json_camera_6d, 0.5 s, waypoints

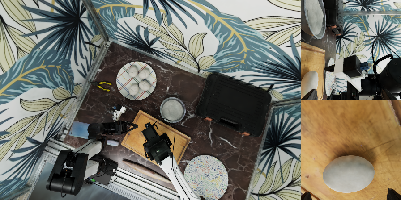R 35 233 800, 0 17 99, 89 -44 7, 86. L -80 135 746, 100 -5 1, 1 -16 -99, 79. Camera 909, 0 -15 -99
{"right": {"position": [0.035, 0.233, 0.800], "rotation": [-0.450, -0.881, 0.148, 0.893, -0.444, 0.074], "gripper": 0.086}, "left": {"position": [-0.080, 0.135, 0.746], "rotation": [-0.056, -0.986, 0.158, 0.006, -0.158, -0.987], "gripper": 0.079}}

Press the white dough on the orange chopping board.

{"right": {"position": [0.034, 0.231, 0.798], "rotation": [-0.450, -0.883, 0.136, 0.893, -0.444, 0.074], "gripper": 0.079}, "left": {"position": [-0.080, 0.135, 0.746], "rotation": [-0.056, -0.986, 0.156, 0.006, -0.157, -0.988], "gripper": 0.079}}
